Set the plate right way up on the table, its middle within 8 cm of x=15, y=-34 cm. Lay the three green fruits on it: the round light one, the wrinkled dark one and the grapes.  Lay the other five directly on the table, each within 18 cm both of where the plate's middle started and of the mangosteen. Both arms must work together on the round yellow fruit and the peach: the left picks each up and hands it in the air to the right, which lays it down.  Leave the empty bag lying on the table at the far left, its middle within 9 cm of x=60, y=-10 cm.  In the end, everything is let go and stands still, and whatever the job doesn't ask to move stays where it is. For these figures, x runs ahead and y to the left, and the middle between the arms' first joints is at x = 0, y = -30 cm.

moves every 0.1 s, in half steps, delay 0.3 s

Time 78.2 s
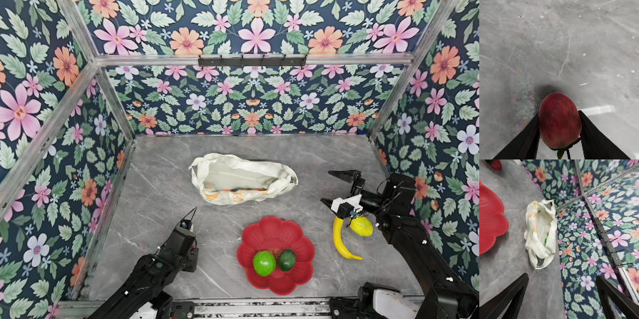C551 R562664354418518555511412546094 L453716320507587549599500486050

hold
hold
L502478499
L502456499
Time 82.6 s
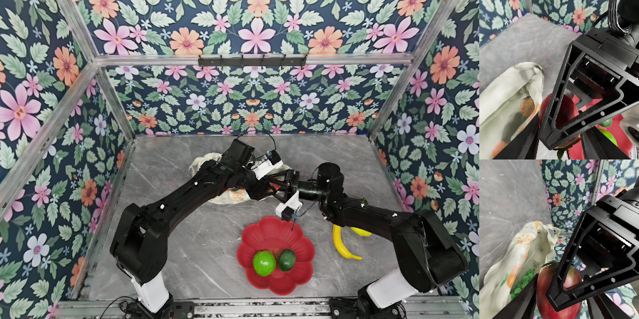C551 R519672360405515529488401511059 L523673359573566520538486409050

R499498498500500500490 L497504499
R501498497500500500490 L497504499
R499498498500500500490 L497504499
R499498498500500500495 L497504499
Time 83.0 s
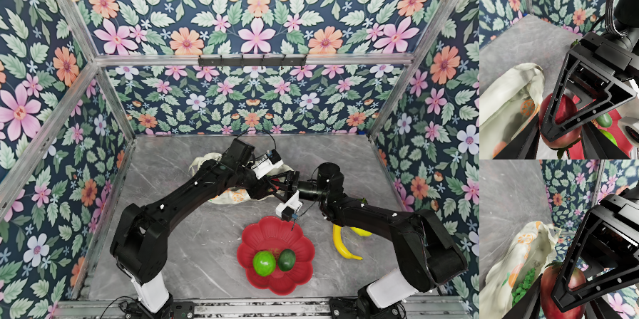C551 R519672361406516529487402512049 L523673360573565521538486409050

R501498497500500500495 L497504499
R501498497500500500495 L497504499498500501520
R499498498500500500505 L497504499498500501520
L497504499500500500513
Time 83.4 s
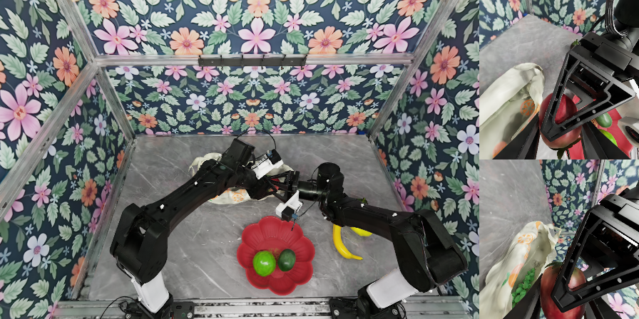C551 R519672361406516529487402512048 L523673360573565521538486409050

hold
R523494492 L481486495
R544490484 L462468489
R586496470490508503500 L424468479517500509500
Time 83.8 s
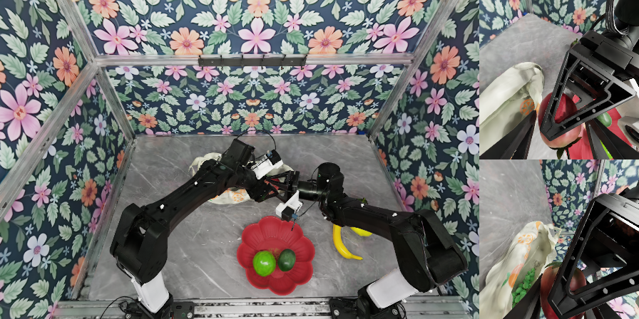C551 R519672361406516529487402512048 L523673359573566520539486409069

R617514459476516507500 L389466473534498515500
R628538453456530516500 L382504474557498528495
R619546454439540523500 L392544487576496537495
R613552457432548529500 L405576503587494545490
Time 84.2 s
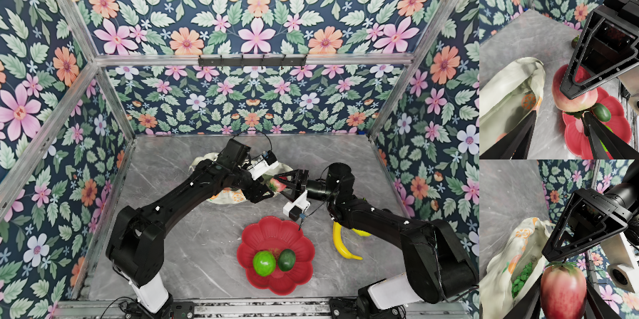C551 R527668359407513534490401510048 L517673358570568521540487409069

R613546464431554532500 L413580524593492546490
R618552468426558532500 L436542536587494536493
R619562470420560533500 L454506544581496526500
R619572470415560536500 L479468548564496512500
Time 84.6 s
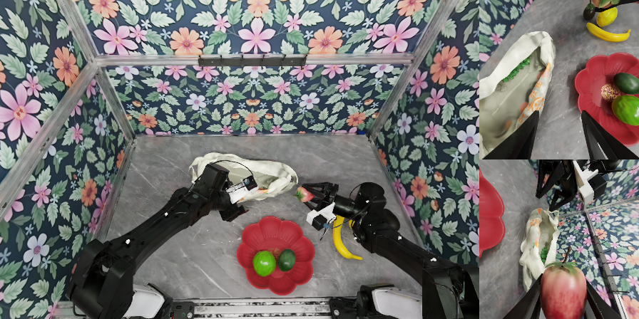C551 R548671352415513552505405531048 L498686350556572540540519410059

R618586466411560538500 L495454540548498503500
R615594460409560542500 L504448532533498497500
R612594455410558544500 L504456523523498496500
R608580451415556545500 L503468514517498497500
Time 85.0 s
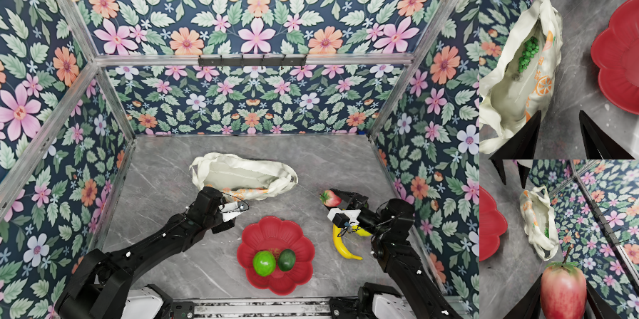C551 R568672349434517573532418548048 L489696351545567559534548419055

R602568449420554545500 L502472512515500498500
R596566446423552546500 L502476508512500498500
R590568445424552545500 L500486504508500498500
R592570444428554543500 L501496502
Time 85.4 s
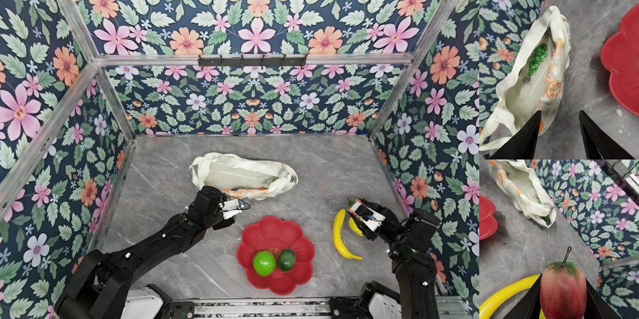C551 R591681345460536584564445554048 L490692354545562564535554424055

R594568443429554540500
R579594449437548535500
R564618455447540532500
R528632464462526526500 L499504498
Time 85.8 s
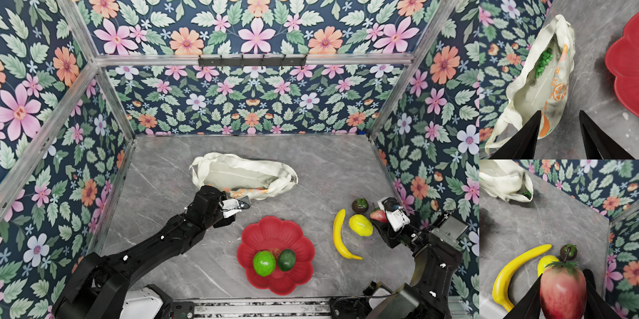C551 R608687340476555580585473545048 L490690355545558567535558426055

R509624475478514514500
R496600484489506509500 L499504498
R498576492496504505500
R501546497
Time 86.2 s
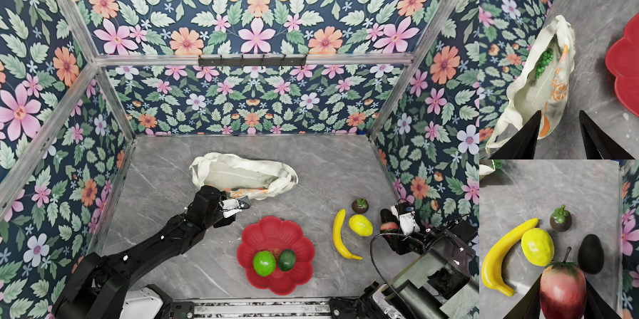C551 R621704334483573566596498527048 L490690355545558568535558427055

R495528496
R492518493498500505500
R485518490496500509500
R481520487494500510522
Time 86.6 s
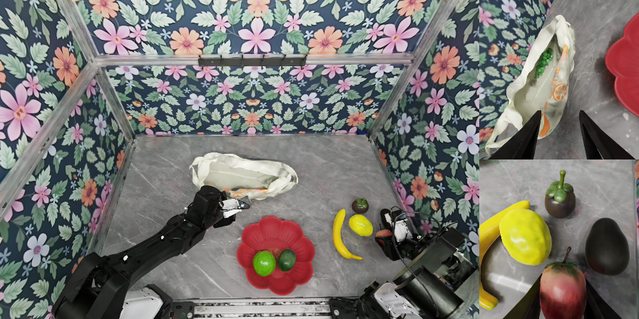C551 R622714334484574565597498526048 L490690355545558568535558427055

R479520487493500513522
R481518487494500510514
R485512490496500509500
R489506492497500506500
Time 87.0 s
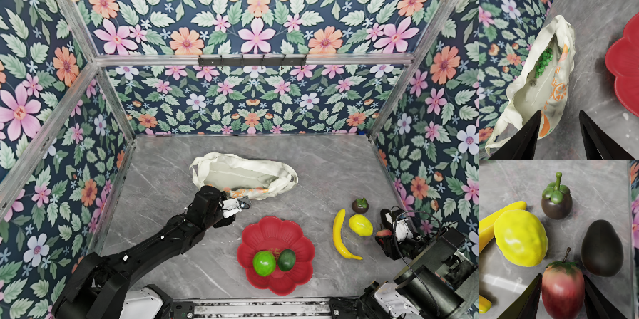C551 R622714334485574566597497526062 L490690355545558568535558427055

R493502495
R494502497
R496500497
hold
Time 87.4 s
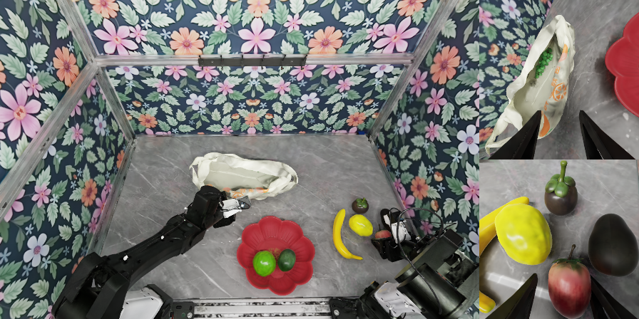C551 R621716333483575564597500525069 L490690355545558568535558427055

hold
hold
hold
hold
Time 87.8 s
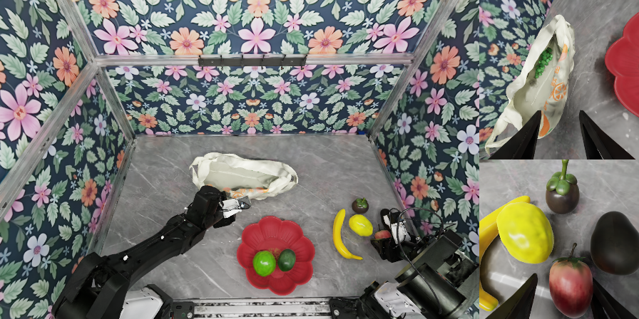C551 R620716333482575563597502525069 L490690355545558567535558426055

R500476496 L509504520495506507500
R503452489 L518508540492512514500
R506408483502500499500 L536510581487522526500
R507368480503502496500 L546506610487530535500
R473358492492522498500 L553510631486538540500
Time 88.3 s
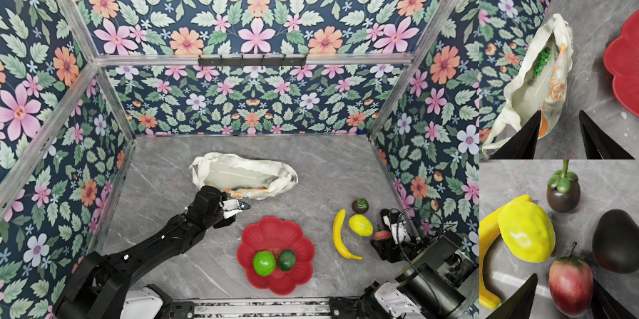C551 R620716332482576563597503524069 L491691355545561565533557424055

R430368503477542504500 L555522630480544546500
R404396513465560511500 L550540626479540544500
R420418513458580510500 L545556617479536540500
R460444506460588506500 L538570605480530534500
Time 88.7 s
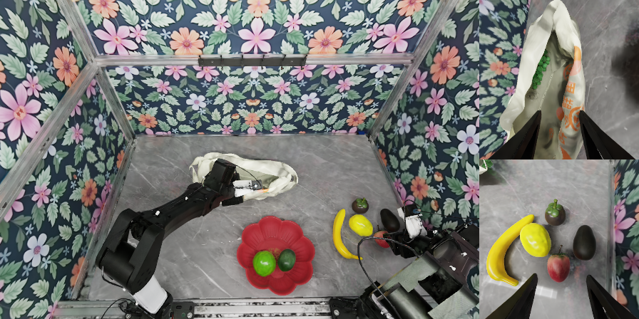C551 R621696331489575565598497520069 L499693375543572555514555417055

R489460501466588501500 L535576602480524530500
R520476495479572496500 L527574581481520524500
R532480496491552492500 L517572559484516520500
R533484497500534491500 L503568517486510515500
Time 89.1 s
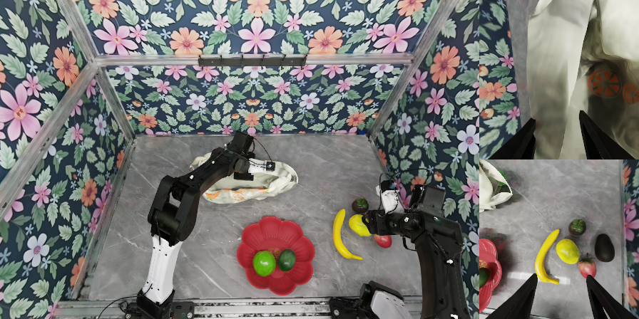C551 R601682336495585552600503504069 L510700399537582543491550414055

R527478503506522490500 L497562495488506511500
R524474510508514491500 L493552483491504508500
R520474512510510490500 L497548486494502506500
R516476512508506491500 L497540490
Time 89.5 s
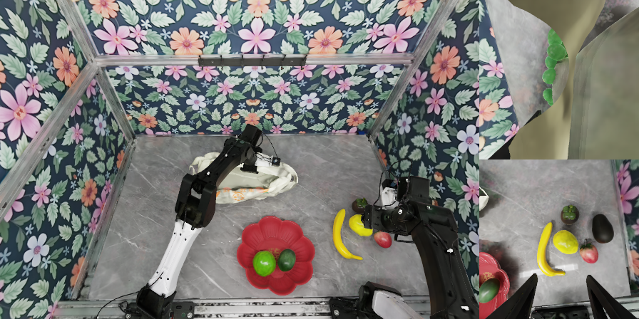C551 R602683334504591541598504482069 L515709411534586538482546413055

R509482508508502493500 L498524497
R507488508506500494500 L496514497
R504494507 L495514496
R501496506 L496512497
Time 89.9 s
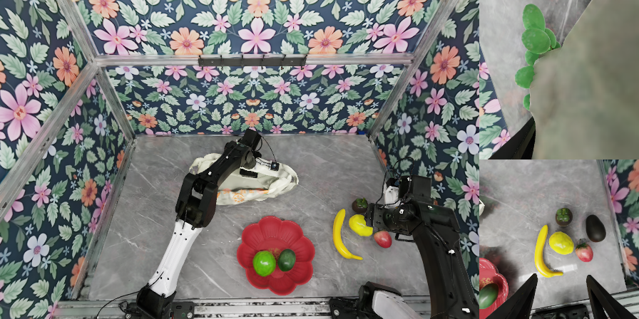C551 R604681334509590542597501476069 L514716409533588535480542412055

R499498507 L496512497
R498498505 L498512501
L498512505
L499512510497500502495
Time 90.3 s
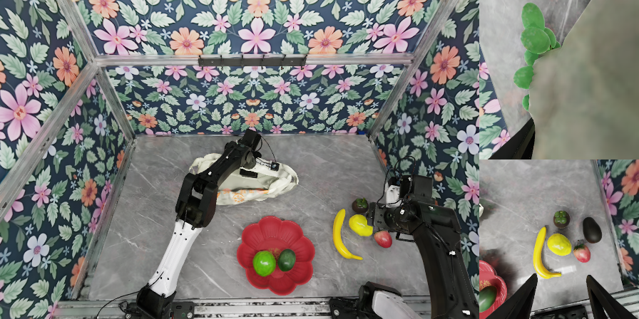C551 R605680335511589543597500476069 L514716409533588535480543412055

L500508512498500501495
L499504507498500501490
L499504503498500501490
L498504501498500501490
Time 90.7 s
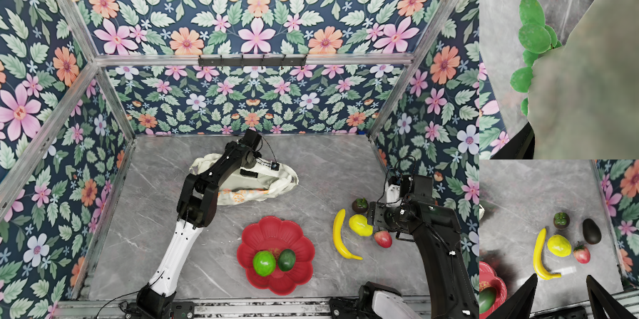C551 R605680335511589544597500476069 L514717410532588535480542412052

L497506499497500502490
L497506499497500502490
L497506499497500502490
L499506498498500501490
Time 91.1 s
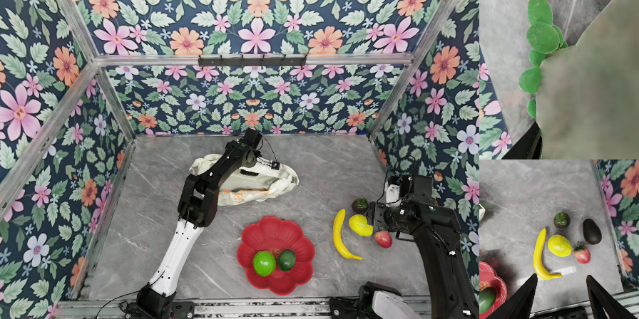C551 R605680335511589544597500476069 L515716410533588535480543412040

L497506499498500501495
L497506499498500501495
L499506498498500501495
L499506498498500501505
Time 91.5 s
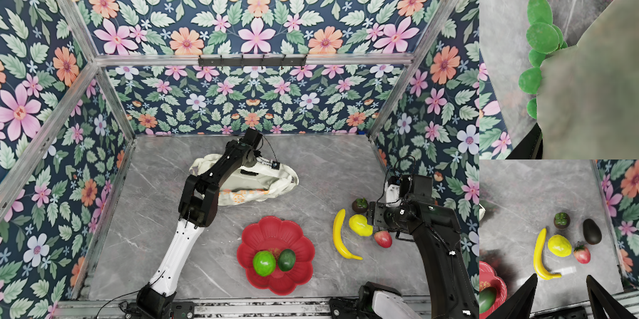C551 R605680335511589544597500476069 L515716410532588534480542412036

L499506498
L497504499
L497504499
L499504498
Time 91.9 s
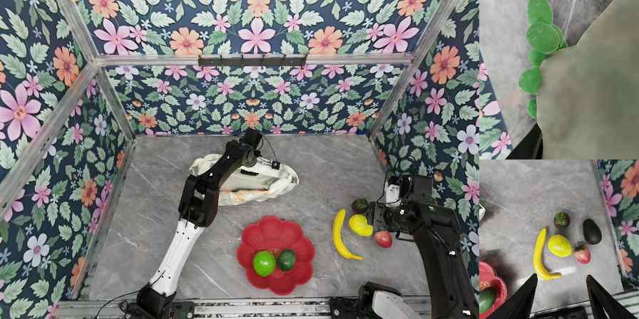C551 R605680335511589544597500476069 L515717410532588534480542411036

L499504498
L499496498
L499486498
L499478498
L499470498
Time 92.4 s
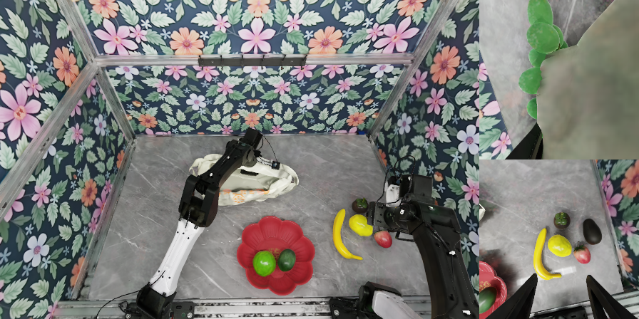C551 R605680335511589544597500476069 L515717410532588534480542411036

L494462497
L488456495
L466448485505500497500
L447438470505500497500
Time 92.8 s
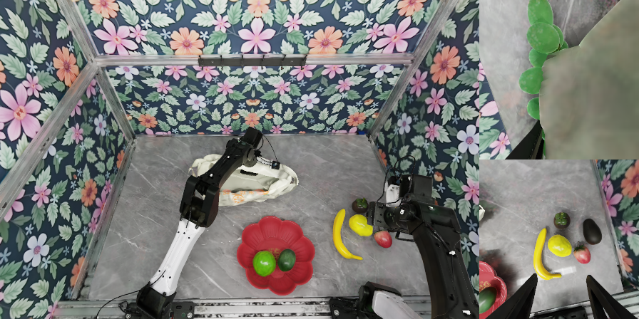C551 R605680335511589544597500476069 L514716410531590532479539411036

L427428447506500499500
L428418442511500496500
L440396435517502493500
L454374434522502490500
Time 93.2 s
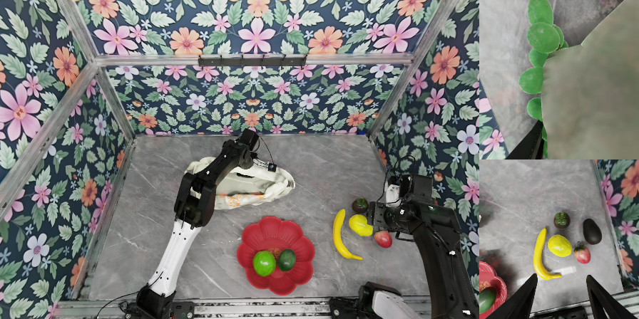C551 R605680335511589544597500476069 L511716406530591529478537409036

L474342430523502487500
L488322422520500486500
L520348397502492487500
L542390366482484492500
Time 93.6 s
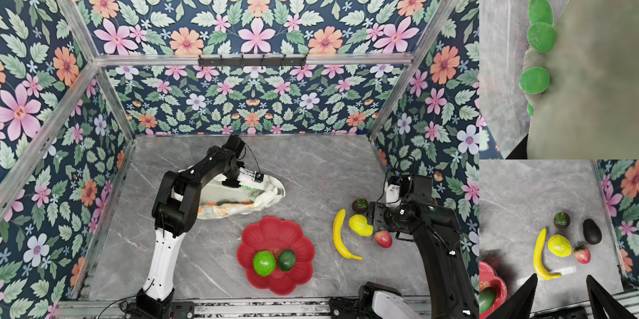C551 R605680335511589544597500476069 L495711389526593524478530407036

L567446343460476495500
L576480329449470499500
L572488334444462499500
L568482340444458499500
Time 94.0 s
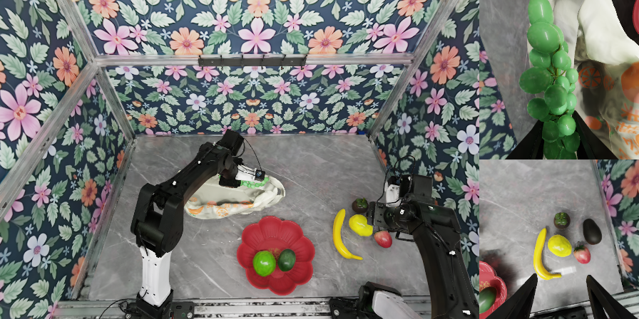C551 R605680335511589544597500476069 L498692376529593525481531407036

L572480342443456497500
L577482344443456497500
L568520368450460496500
L557560392457466497500
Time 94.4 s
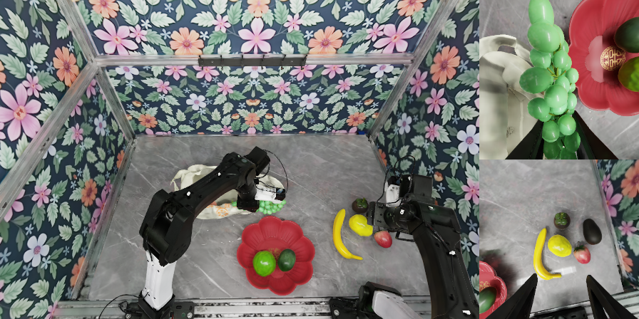C551 R605680335511589544597500476069 L509695353523597504490506401036

L530584435471474498500
L519590469484482495500
L519566494495488491500
L523546501502492487500
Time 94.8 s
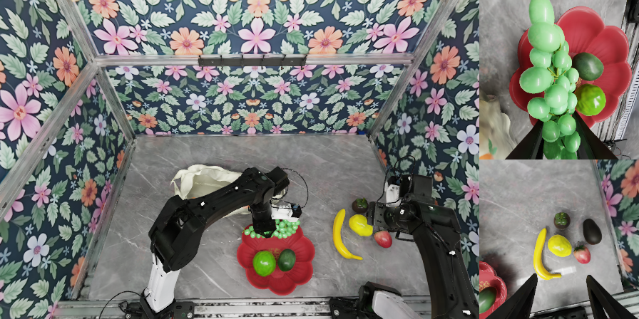C551 R605680335511589544597500476069 L519700330521596481507479402036

L523518503504494486500
L517506502503496489500
L513498499502498492500
L513496499502498492500
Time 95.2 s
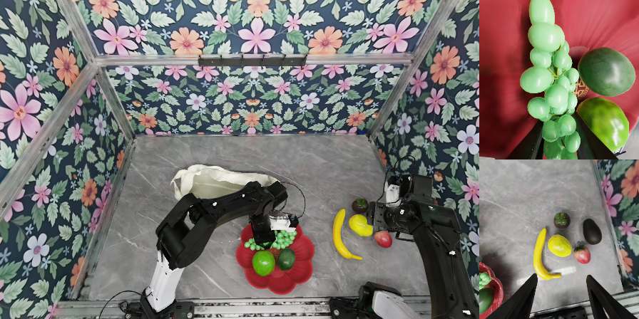C551 R605680335511589544597500476069 L519713327521595477513474404036

L510498497502498495522
L505498497500498496522
L504496495500500496514
L503494496
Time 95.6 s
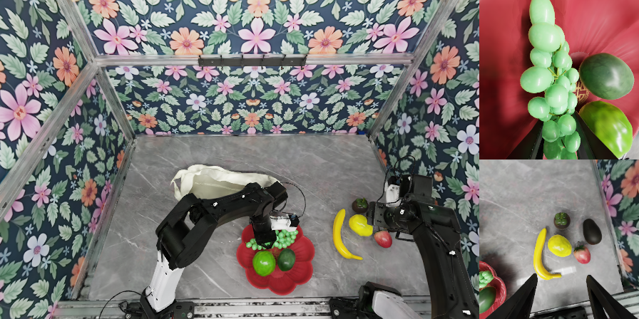C551 R605680335511589544597500476069 L521714328524595479513475404039

L503492496
L501490497
L501490497
L500490500
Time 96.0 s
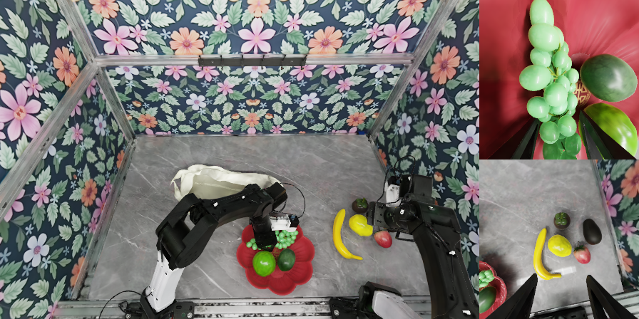C551 R605680335511589544597500476069 L521715328525595479513475404057

L500492500
L500492500
L500492500
L500492500
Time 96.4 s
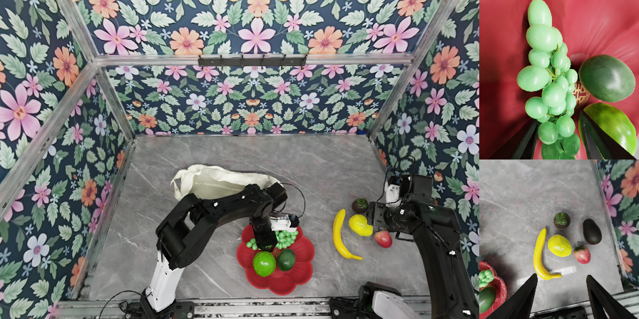C551 R605680335511589544597500476069 L521714327525594478513474404057

L500492500
L500494500
hold
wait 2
L497476502
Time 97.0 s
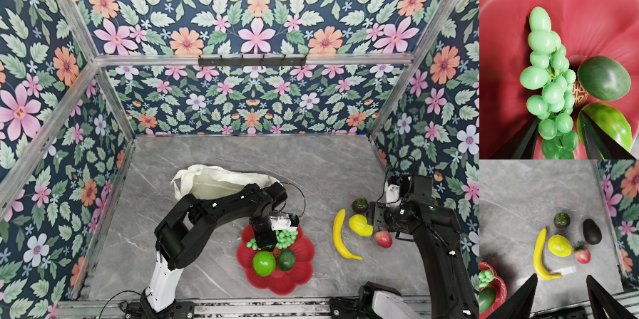C551 R605680335511589544597500476069 L521713327526594479513475404057

L496454505
L490408510
L488370516504500500500
L444378536516508505514
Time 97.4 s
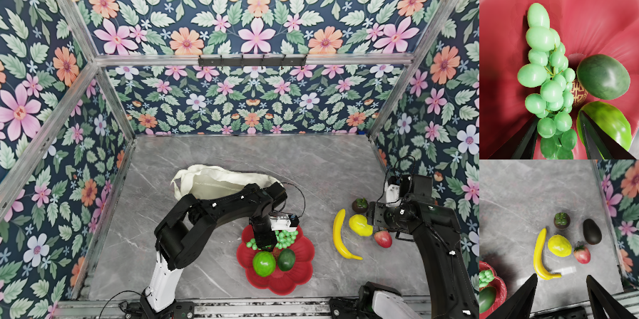C551 R605680335511589544597500476069 L521713327525594478513474404057

L398404548523518512514
L353456562533526523507
L337486573539532529500
L335504577545538532500
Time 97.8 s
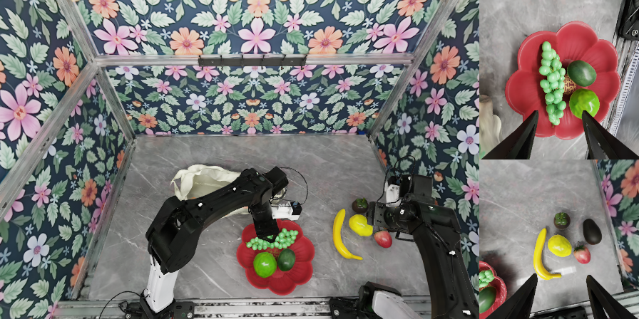C551 R605680335511589544597500476069 L519695331528594482512478403067

L334510580548540533500
L345508583549542530500
L357504588550542527500
L387502580543538524500
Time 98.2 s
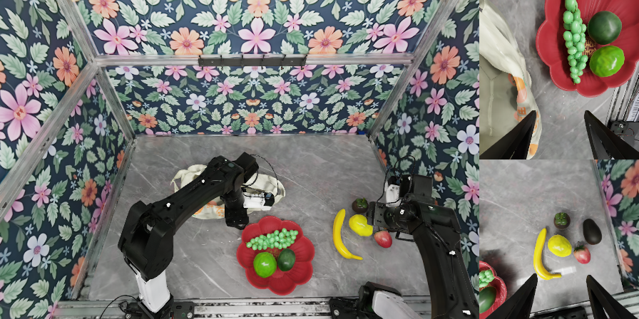C551 R605680335511589544597500476069 L495690340517598496504495400070

L411502571538532522500
L449504552526524518500
L474504535519518513500
L490504526512512509500
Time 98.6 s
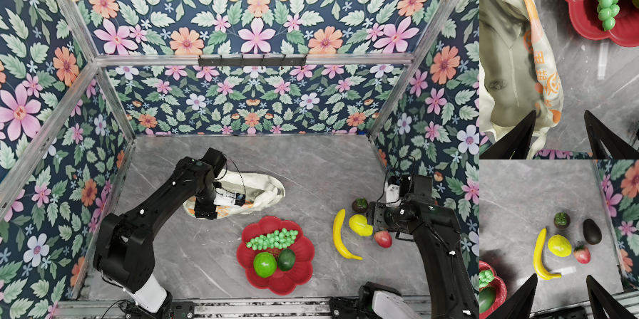C551 R605680335511589544597500476069 L474690348509599511491512401070

L493504520508506507500
L492502518507504508500
L491502517506502506500
L493502513505500504500
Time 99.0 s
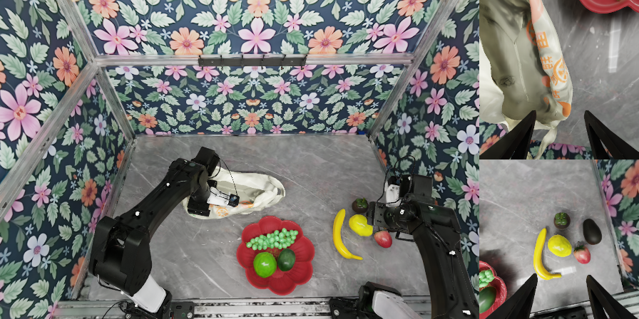C551 R605680335511589544597500476069 L469690353507598519480520404070

L494504510
L497504506
L497506504
L500506500
